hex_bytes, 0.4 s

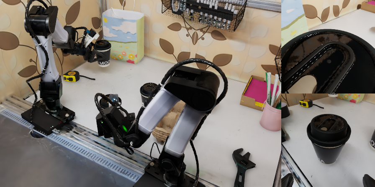R -94 663 791, -22 35 91, 97 -2 24, 91. L -197 630 1272, 90 34 27, 30 -2 -95, 76. Camera 763, 0 57 82, 100 0 0

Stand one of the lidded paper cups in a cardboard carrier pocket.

8008008008008008000008B69979956D97F886D2F6
